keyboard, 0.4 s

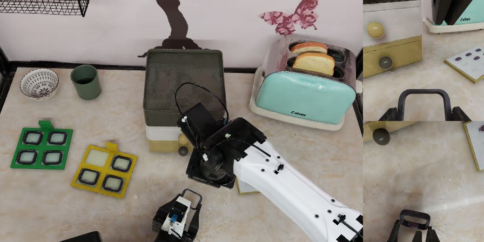R 72 714 306, -6 98 20, 95 12 -29, 9. L 29 791 264, 44 16 88, 89 2 -45, 49. Camera 867, 1 84 54, 100 -2 0

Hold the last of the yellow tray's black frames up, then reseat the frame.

R> a16 f6 s17 k13 e4 j2 x1 L> d1 f1 x15
